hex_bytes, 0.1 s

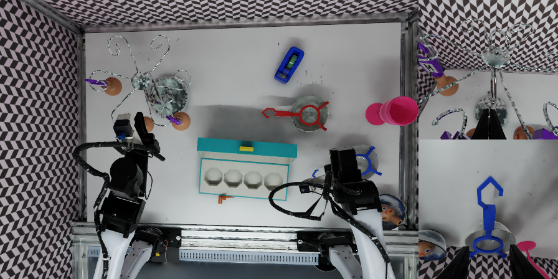R 298 947 -127, 19 98 6, -29 0 96, 45. L -252 751 38, -5 39 92, 100 0 5, 0. Camera 1071, -10 99 -2, 100 10 0

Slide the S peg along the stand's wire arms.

80080080080080080084B8007DE8037B2803828FFF
